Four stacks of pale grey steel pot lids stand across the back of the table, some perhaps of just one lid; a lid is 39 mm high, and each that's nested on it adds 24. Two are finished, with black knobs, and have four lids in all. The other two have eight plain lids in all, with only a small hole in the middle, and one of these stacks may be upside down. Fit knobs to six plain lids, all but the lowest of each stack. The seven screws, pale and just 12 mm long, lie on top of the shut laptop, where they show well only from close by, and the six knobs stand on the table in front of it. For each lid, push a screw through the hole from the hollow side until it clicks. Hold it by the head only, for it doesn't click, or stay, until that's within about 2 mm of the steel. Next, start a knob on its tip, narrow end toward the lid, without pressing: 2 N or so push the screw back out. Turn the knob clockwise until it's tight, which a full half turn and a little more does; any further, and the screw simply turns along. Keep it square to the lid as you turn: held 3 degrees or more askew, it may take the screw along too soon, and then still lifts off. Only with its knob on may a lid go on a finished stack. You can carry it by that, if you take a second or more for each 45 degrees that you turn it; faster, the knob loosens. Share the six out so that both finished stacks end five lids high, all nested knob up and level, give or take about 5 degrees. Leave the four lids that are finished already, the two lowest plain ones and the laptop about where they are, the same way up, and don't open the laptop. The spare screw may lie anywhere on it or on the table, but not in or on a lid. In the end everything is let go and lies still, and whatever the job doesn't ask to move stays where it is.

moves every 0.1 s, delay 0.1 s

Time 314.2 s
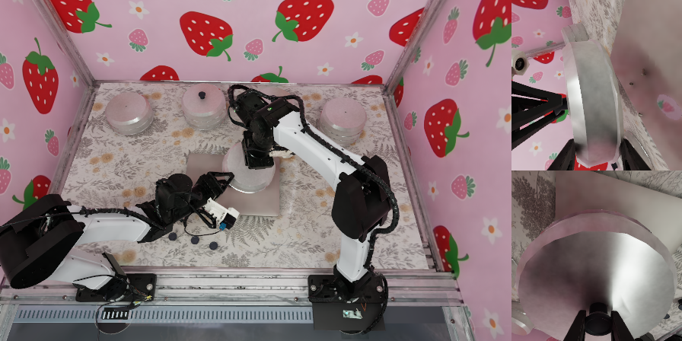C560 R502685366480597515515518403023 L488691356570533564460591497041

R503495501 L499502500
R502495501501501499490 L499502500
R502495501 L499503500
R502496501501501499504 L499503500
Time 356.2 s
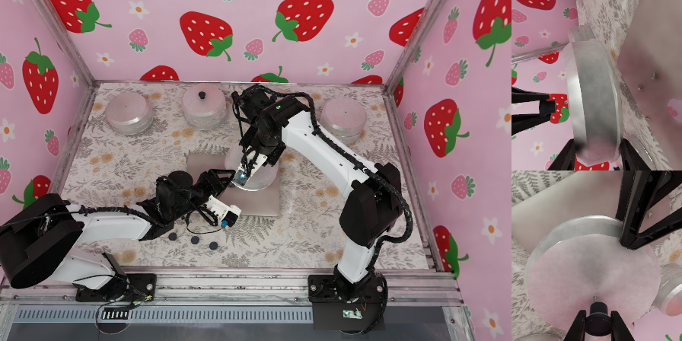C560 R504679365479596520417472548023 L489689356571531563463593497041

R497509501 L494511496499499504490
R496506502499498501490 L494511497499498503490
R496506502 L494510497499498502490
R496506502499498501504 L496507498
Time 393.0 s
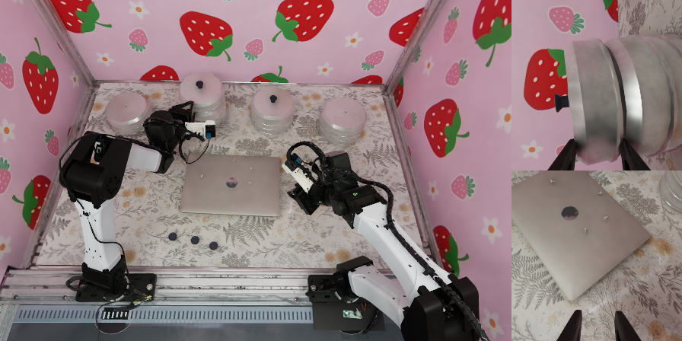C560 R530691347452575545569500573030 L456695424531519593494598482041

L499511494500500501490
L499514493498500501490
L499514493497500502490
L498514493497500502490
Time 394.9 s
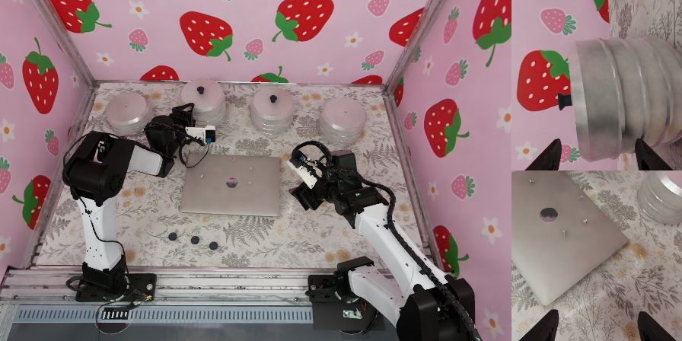C560 R537691355459570558570484570070 L455699422531521593493598481066

R555489574545497465500 L500498500
R553485571543498462500 L499496498501500500500
R552482568541499460500 L499493495
R551480564537502459500 L497491486501500498500
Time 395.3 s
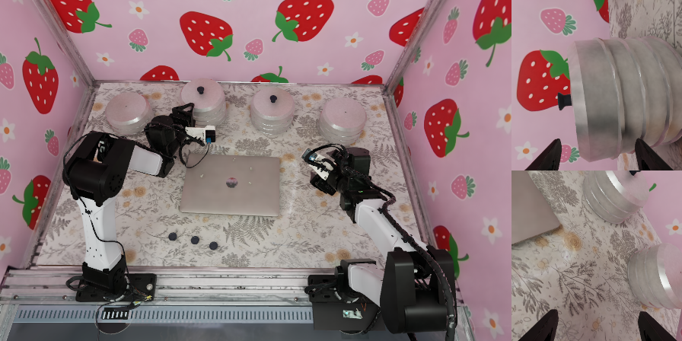C560 R555696373480559578557442558071 L455699422531521593493598480066

R552479562535504459500 L497486479501500495500
R550483558530506459500 L500483469498500484462
R550487554526507459500 L505482463494499474462
R537493543518504467500 L511489456487496461480
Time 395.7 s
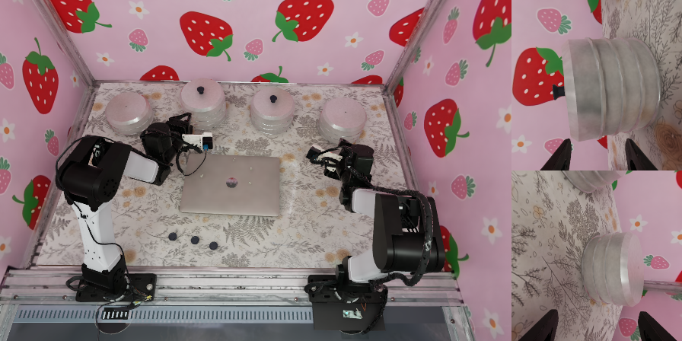C560 R570701388501545589530415543071 L453700414531524592498597476039

R526494536512500474500 L516496452482495452500
R514486526510499483500 L516503450477492446500
R508484518508499490500 L513507450474489444500
R505485512507500494500 L512506451473487443500
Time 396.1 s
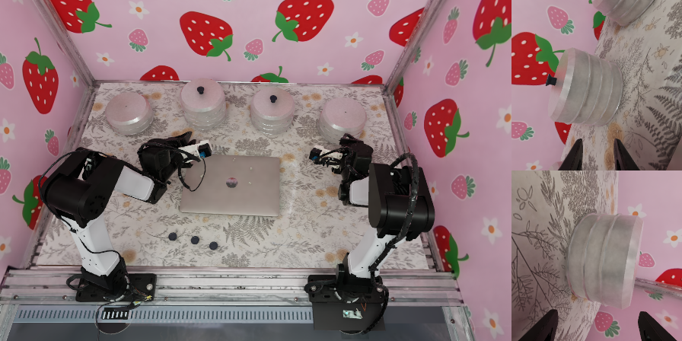C560 R577704396510539591509408538071 L457702397537529588537582457029

R504487510506501496500 L513504451473485443500
R504489509505501498500 L514501454474485444500
R504490509505501498500 L514498457475486445500
R503492508504501499500 L512498469480488455500
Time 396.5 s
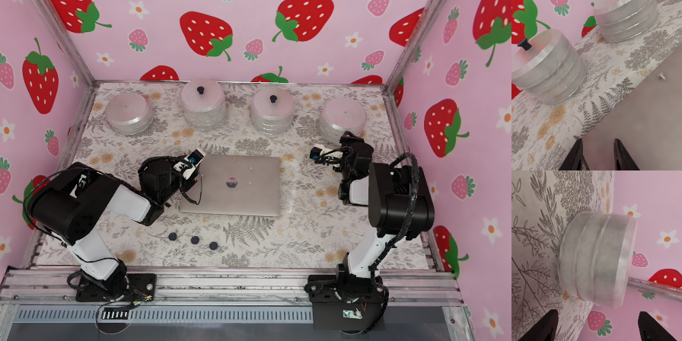C560 R578702397511536593505407536071 L461705380542535583575538446029

R503495505 L510501478485491464500
R502498502 L507506488489494478500
L503512492492497488500
L501511496494498494500
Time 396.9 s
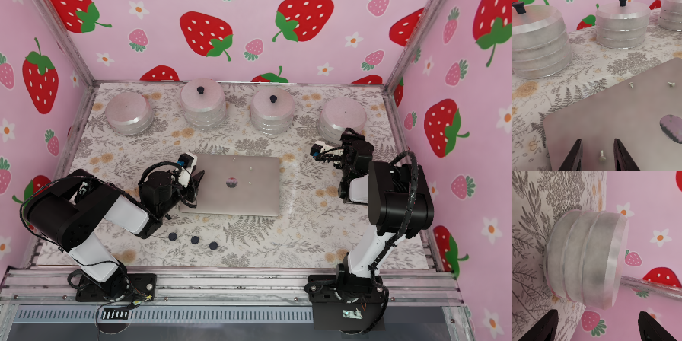C560 R578700399512533594505406533071 L463706372547535581586504449029

L501508497496499497500
L502502499
L502501499
L502501499
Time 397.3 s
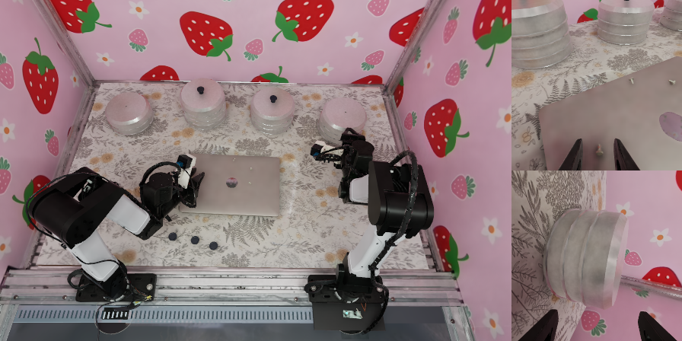C560 R578701399512533594505406533071 L463708372546537581587499450029

L502501499
L502501499
hold
hold
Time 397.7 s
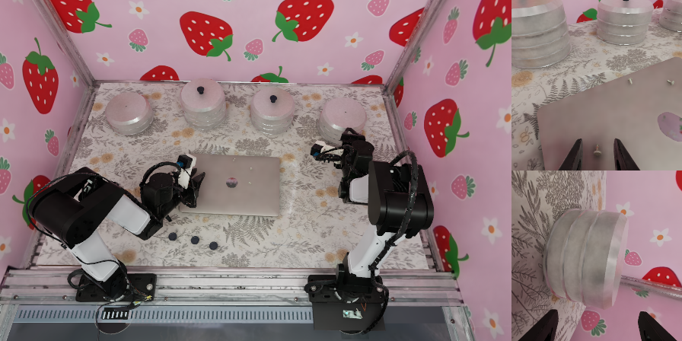C560 R578700399512533594505406533071 L463708371547537580587499450029

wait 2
R500500503500499500500 L499505501499500501500
R500500506501499500500 L498509501498499502500
R500502511 L498513502497499502500
R500503514 L499513503497499502500
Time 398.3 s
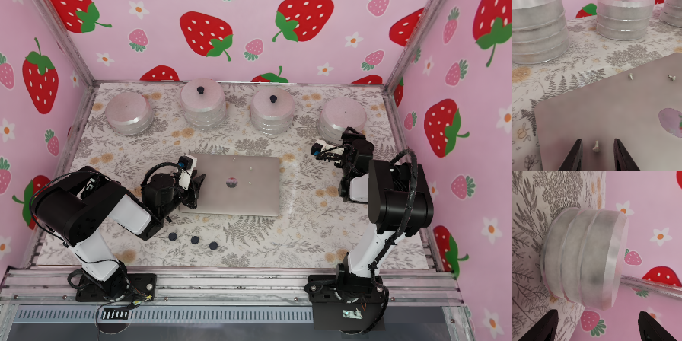C560 R579701400513533593505406533071 L463711371546539579587499450029

R501503515 L499511504498499501500
R502502516 L500506505499499501500
R501503513 L500500506
R500503511 L500500505
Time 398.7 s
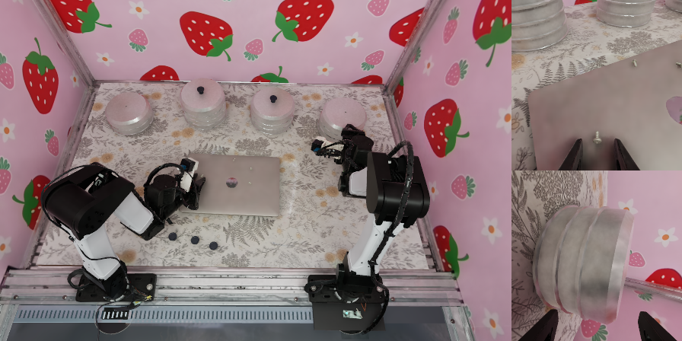C560 R580703404513534593505406533071 L463715371545543578587499450029

R499502507 L499500504500499500488
R498501505 L499500504500499500488
R497499503 L499500504500499500493
R497498502 L499500503
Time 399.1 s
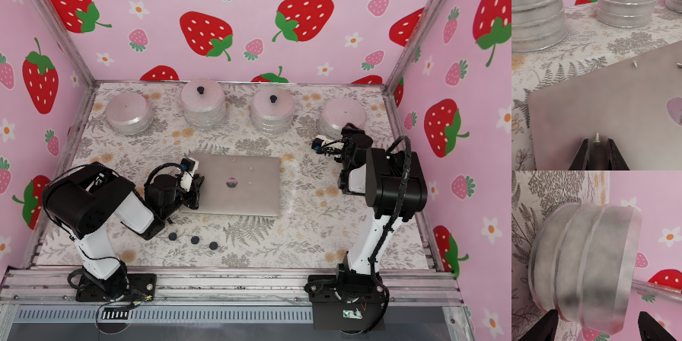C560 R581705407514534593505406533071 L463715371545543578587499450017

R497497502 L500500503
R497497502
R497498501
R498499501
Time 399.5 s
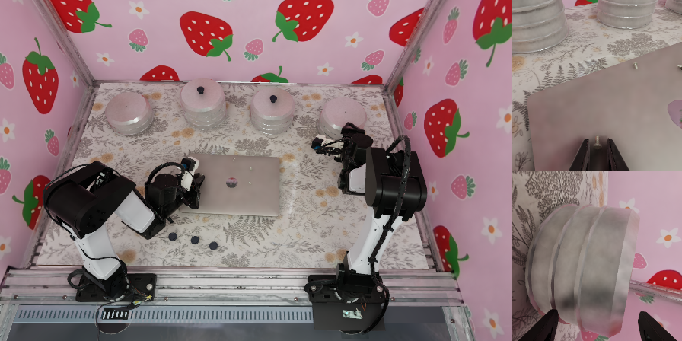C560 R581704407513533594505406532071 L463715371545543578587499451017

hold
hold
hold
hold
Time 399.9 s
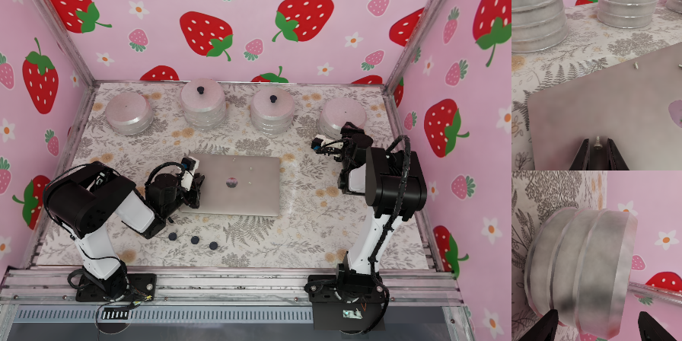C560 R580704407512532594504405532071 L463715372545543578587499451017

hold
L499499501
L499498501501500500500
L500499501
L499500500
hold
L499501500500500500500
hold
L499502500
L499502500
L499502500
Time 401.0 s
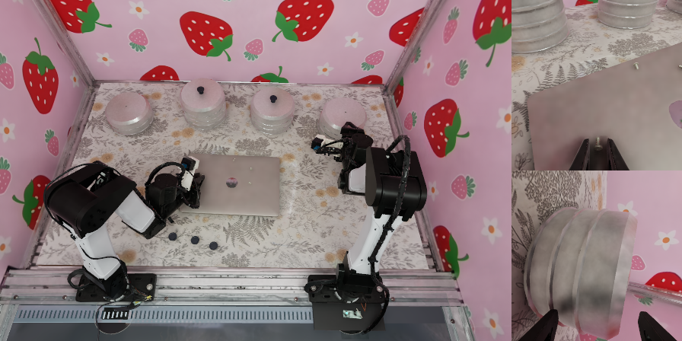C560 R580704407512532594504405532071 L463715372545543579587499451017

L499502500
L499502500
L499502499
L499502499
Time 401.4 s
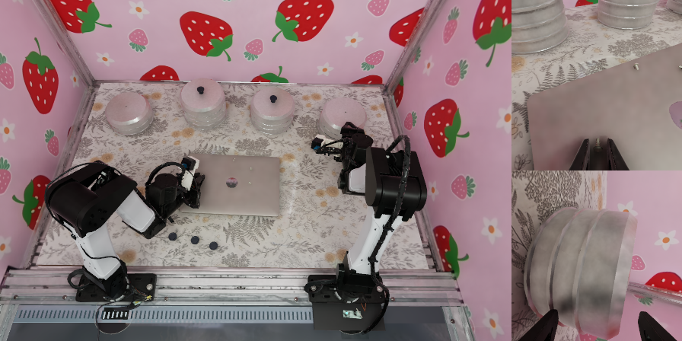C560 R580704407512532594504405532071 L464715372545542579587499451017

L498502499
L499502499
L499502499
L499502499
L499502499
L499502499
L499502499
L499502499
L499502499
L499501499
hold
L499501499
hold
hold
L500501499
L500501499
L500501499
L500501499
L500501498
hold
L500501498
L500501499
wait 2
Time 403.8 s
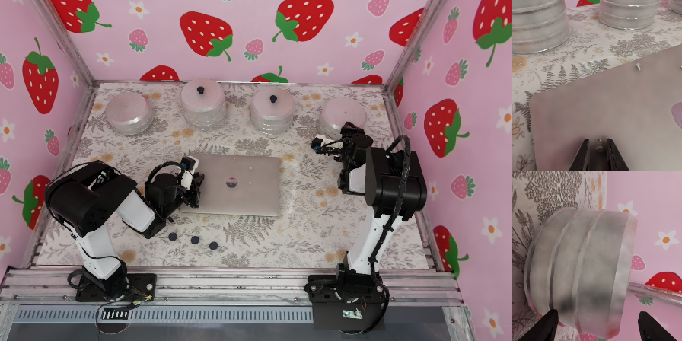C560 R580704407512532594504405532071 L463715372545542579587499451017

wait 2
L500498500
L501494501502500499500
L501495499
L502496499502501499500
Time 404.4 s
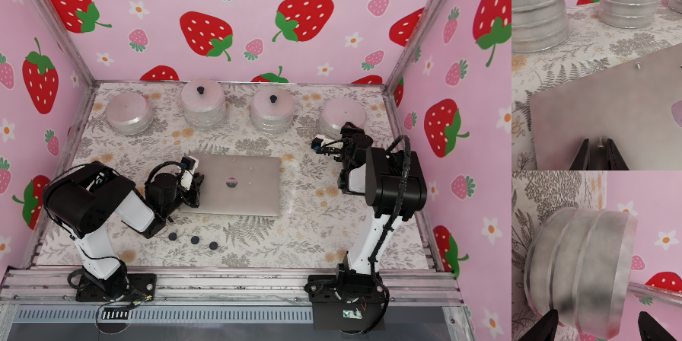C560 R580704407512532594504405532071 L463715372544543579587499451017

L502497498
L502498499
L502499499501501500500
L502501500
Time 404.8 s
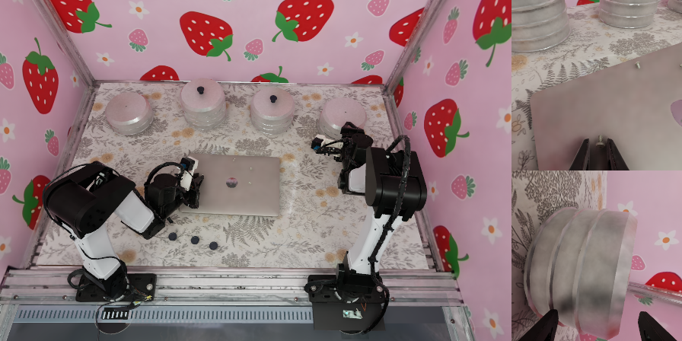C560 R580704407512532594504405532071 L463715372545543579587499451017

L502501500
L502501500
hold
hold
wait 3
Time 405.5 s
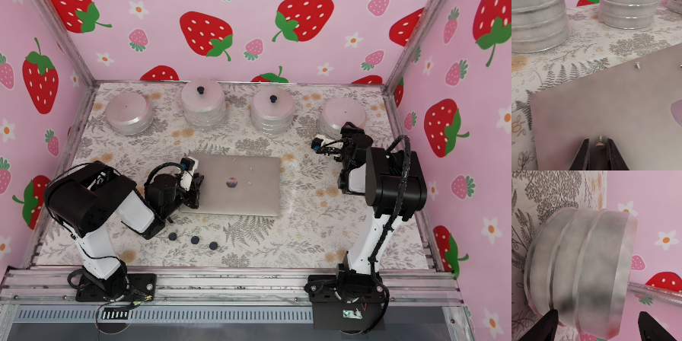C560 R580704407512532594504405532071 L463715372545542579587499451017

hold
hold
R500501500499501500485 L501500500499500500491
R500501500499501500485 L501500500499500500491
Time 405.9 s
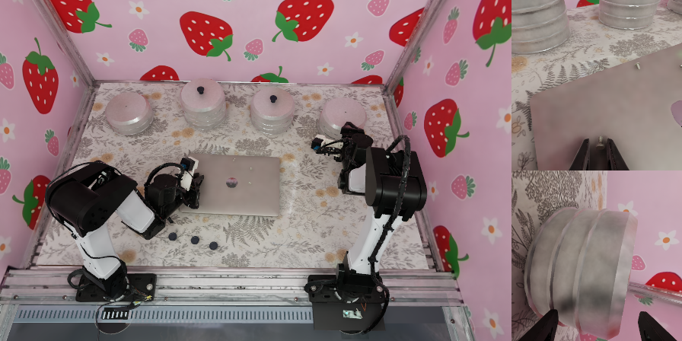C560 R580704407512533594504405532068 L463715372545542579587499451014

R500500501500500501469
R499499501500500500477
R499499501500500500488
R499500500500500501493
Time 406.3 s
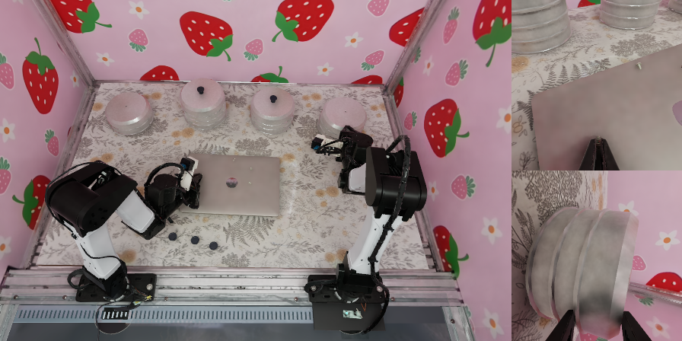C560 R581704407512533594504406533042 L463715372544542579588500452006

R499500500500500500493 L502493501501501499500
R499500500500500500493 L503487502503501498500
L504480503505501497500
L504473505507500495500
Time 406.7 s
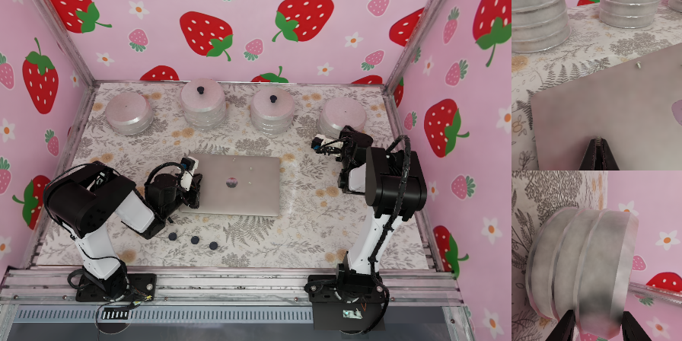C560 R581704407512533594504406533042 L463715372544543579587500451006

R501499499 L504472506508500494500
L504471508509500494500
R500496498501500500485 L503473508509500494500
R500493498502500500490 L503474508509499494500
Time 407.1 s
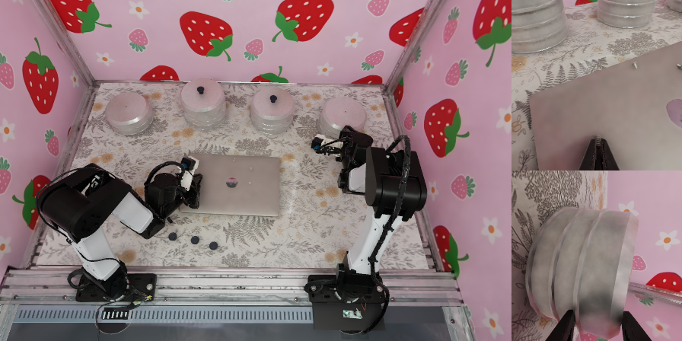C560 R581704407512533594504406533042 L463714371545544578587499451006

R500482498505500500490 L503474509509499494500
R500471499507500500490 L503474509509499494500
R499463499509500500490 L502474509509499494500
R500457499511500499490 L502473509509499494500
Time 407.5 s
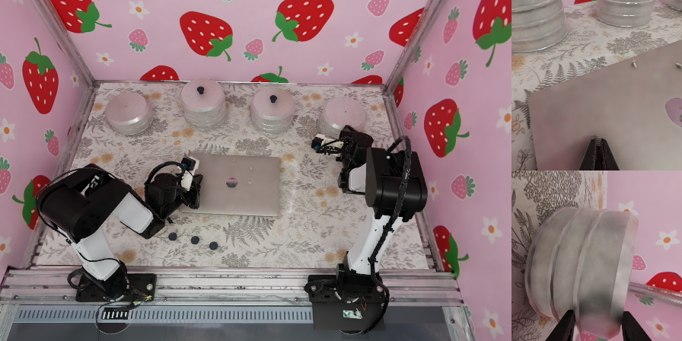C560 R581703407512533594505405532042 L463714371545544578587499450006

R500464500510500499490 L502475509509499494500
R500475499507500499490 L502480508508499495500
R500483499505500499490 L501487505506499497500
R500484499505500499490 L501492503503500498500
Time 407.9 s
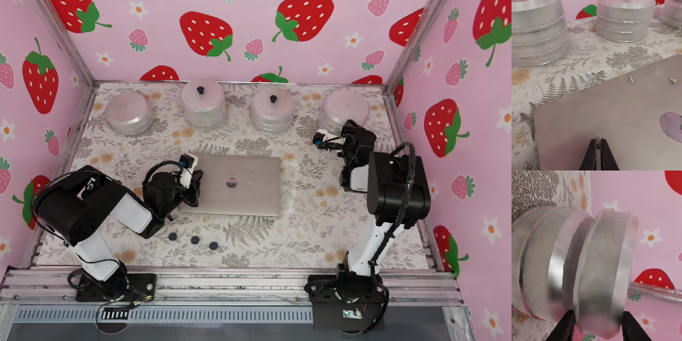C560 R581697408512528595504404528042 L464709372546538580587499450006

R500483499506500499490 L499497502
R500482499506500499490
R500484499506500499490
R500486500505500499490
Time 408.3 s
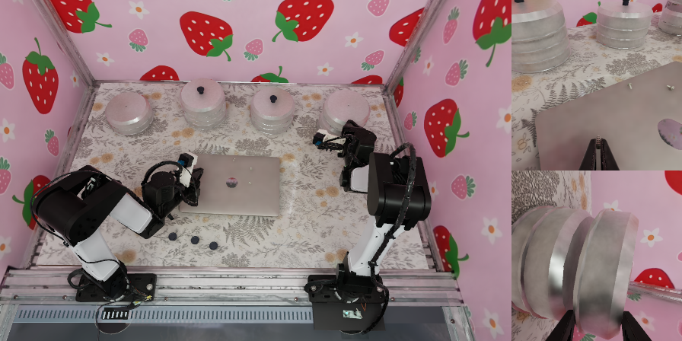C560 R581696407512528595504404528042 L464708373547535581587499450006

R500490501504500500490
R500495501
R500498500
hold
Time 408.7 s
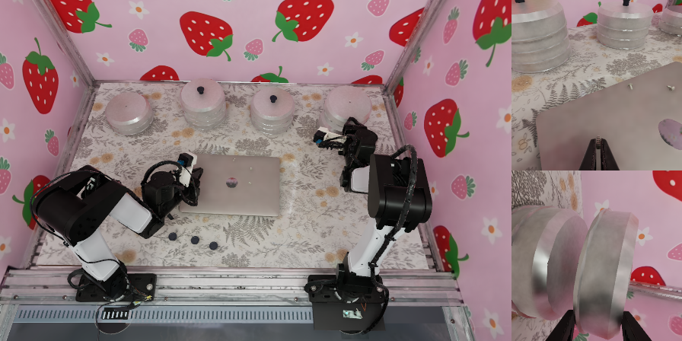C560 R581693407512524596504403524042 L464708373547535581587498450006

hold
hold
hold
R491503496497497506490 L502509494494502503500
R482505491493493512490 L503517489488505505500
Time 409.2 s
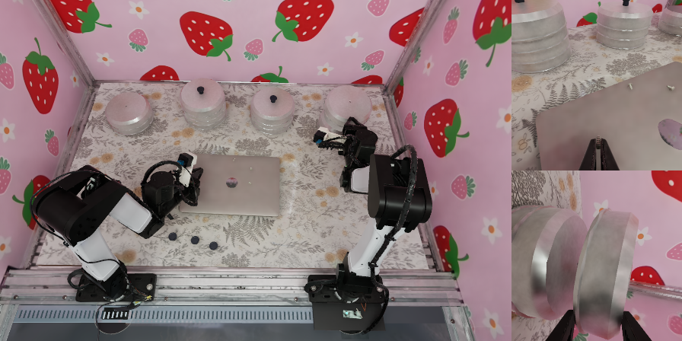C560 R581693407512524596504403523042 L464708373547536581587498450006

R470497483492491523490 L505514487484507507500
R459490477491489533490 L507508487482508508500
R451485472490488542490 L509499489482509508500
R448486469488488547490 L509497488481510509500
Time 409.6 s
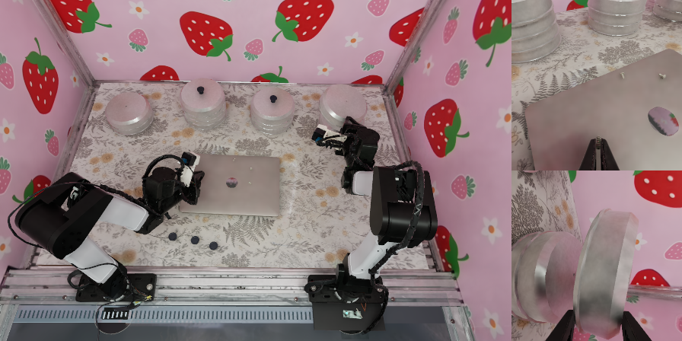C560 R574686403502525597522405524042 L466708370550546574584496446006

R448492468484489550490 L508498486479511509500
R448498467481489551490 L508498484477511510500
R448502467477489550490 L508494482476512510500
R449504466475489550490 L509490481475513509500
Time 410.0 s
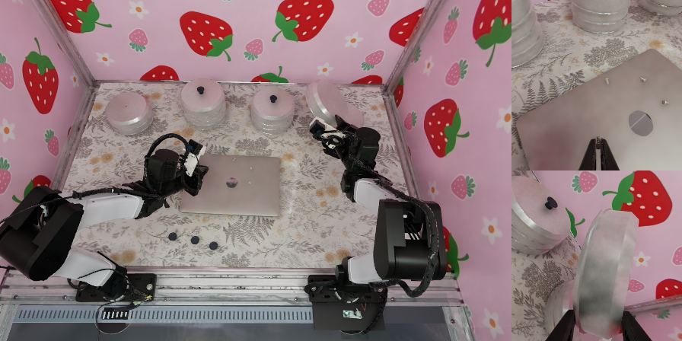C560 R559676395480523595559425531042 L470701370553558562579492439006

R449504467473489549490 L510486480474513508500
R450505466471489548490 L510484478473513508500
R450506467469489546490 L511483477471513507500
R451507466467489545490 L510486476469513508500
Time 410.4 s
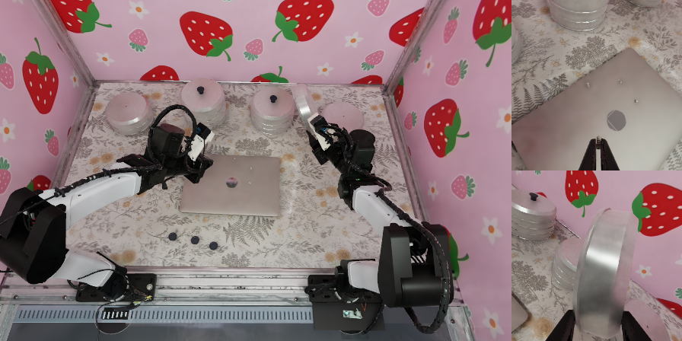C560 R544671386459524588581465547042 L475689370557569545572484433006

R452506467466489543490 L511487476468513507500
R452506468466489541490 L511484477468513506500
R453506469465489539490 L514484483473512504500
R453506469464488538490 L516486489477510503500
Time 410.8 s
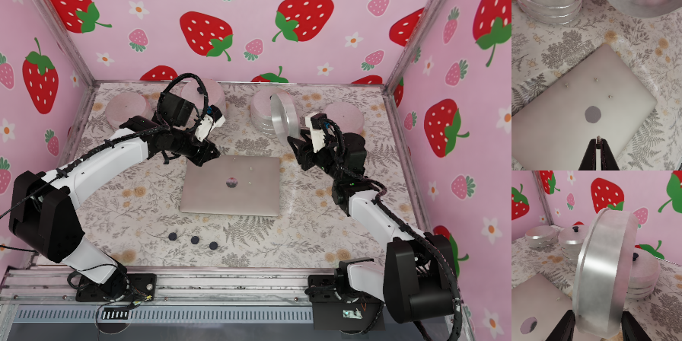C560 R530670378440523577580514558042 L481679370558578522565472430006

R454508469462488536490 L519501499487507502500
R454508469462488534490 L524512509495504502500
R456514471461488531490 L524525508498502502500
R458521473460489528490 L528529506
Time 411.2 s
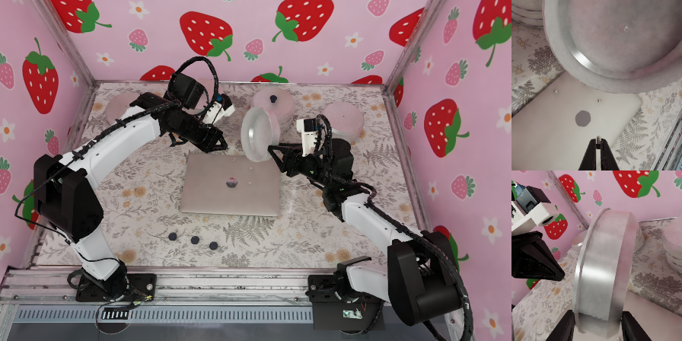C560 R515671369424520562560559554042 L486676373558580512562465430006

R469527480464493520490 L521526501498501502500
R479528486469497513490 L514525496495501503500
R489518493480499508490 L506521495495500503500
R494511497488499504490 L503519495495500503500
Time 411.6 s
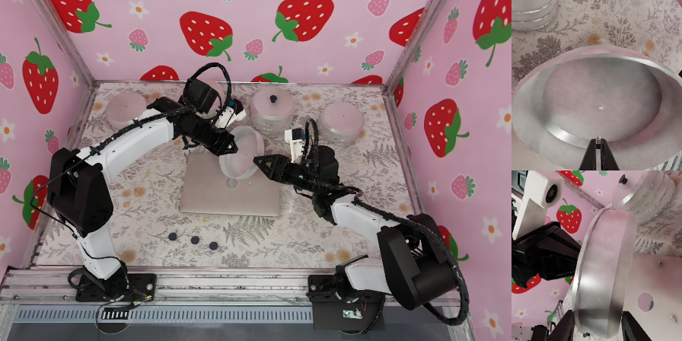C560 R506678363416522550542585533042 L492681373559580511561465429006

R496507498494499502490 L502515495496500503500
R496507499496498500490 L502514495496500503500
R497507499497498499490 L502514495497500503500
R497508498498498499490 L502514495497501503500
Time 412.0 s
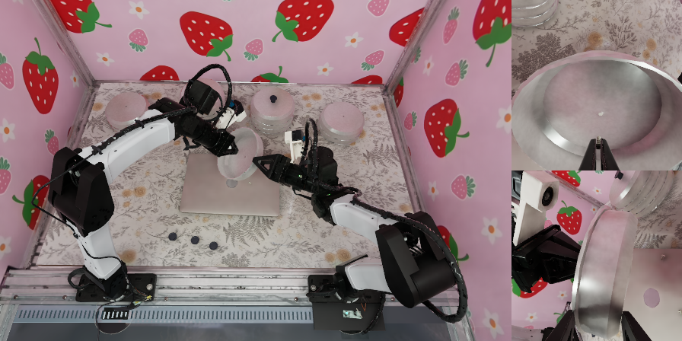C560 R506678363416522550539588527042 L493682373559580510561464429006

R497507498 L501513496497501503500
R497504498 L500509498498500502500
R498502499 L499505499
L499501499
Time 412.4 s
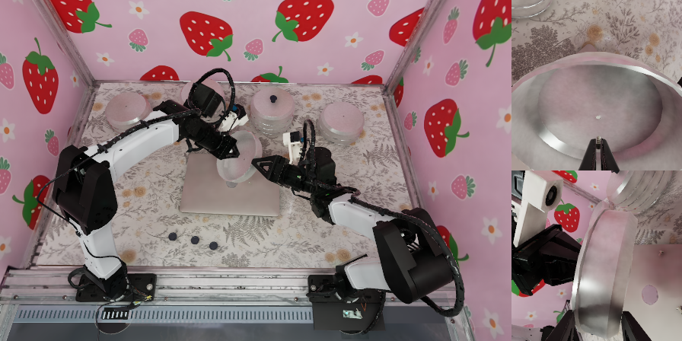C560 R505680363416524549539588526042 L493685372557582508562464430006

hold
hold
hold
hold
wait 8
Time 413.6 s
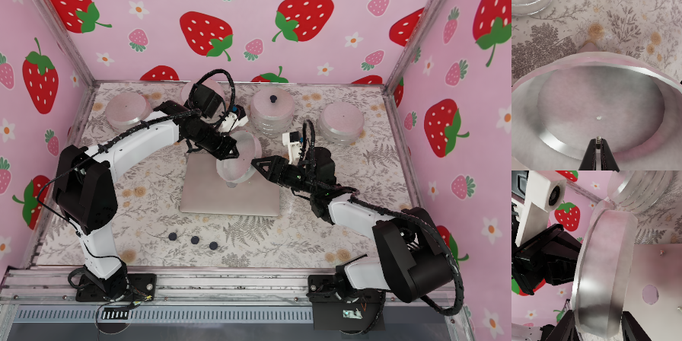C560 R505680363416523548539588526042 L493686372557582508562464430006

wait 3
L502500500
L503502500
L506506501499501501500
L508509503
L508510504499502501500
L508510506
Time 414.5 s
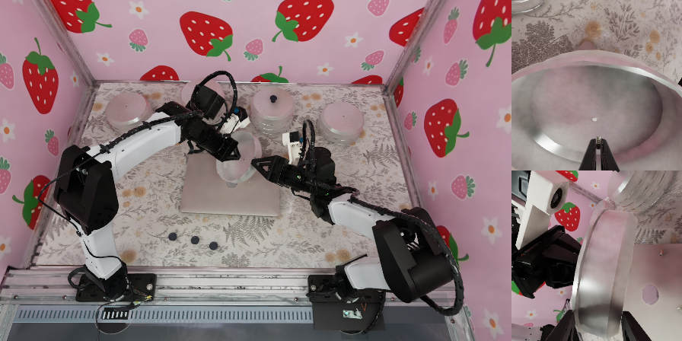C560 R505680363416523548539588526042 L494687371556582506561464430006

L507506507
L507502508501500500500
L507500508
L506501508501500500500
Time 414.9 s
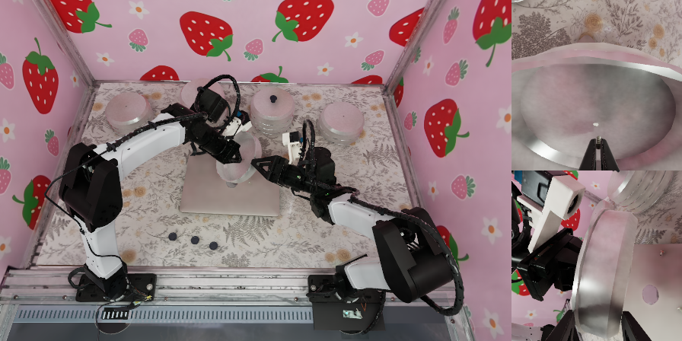C560 R505680363416523548539588526042 L495690371555583504561463430006

L505502508
L505502508
L504501507
L504500507
